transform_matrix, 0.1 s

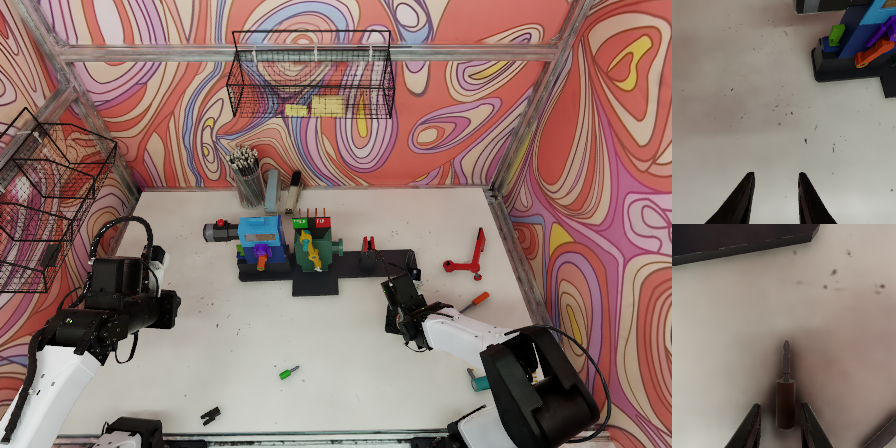R 290 -226 21, 50 -9 -86, -17 -99 1, 28. L 253 285 181, 61 -4 -79, -8 -100 -1, 31. Camera -129 -56 880, 64 0 -77, -1 -100 0
right matrix: 0.852 -0.169 0.495 0.290 -0.144 -0.986 -0.090 -0.226 0.503 0.006 -0.864 0.021; gripper: 0.028
left matrix: 0.787 -0.082 0.611 0.253 -0.072 -0.997 -0.040 0.285 0.613 -0.012 -0.790 0.181; gripper: 0.031

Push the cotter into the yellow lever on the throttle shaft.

right matrix: 0.850 -0.179 0.495 0.294 -0.153 -0.984 -0.092 -0.229 0.503 0.003 -0.864 0.017
left matrix: 0.788 -0.082 0.611 0.253 -0.072 -0.997 -0.040 0.285 0.612 -0.013 -0.791 0.180
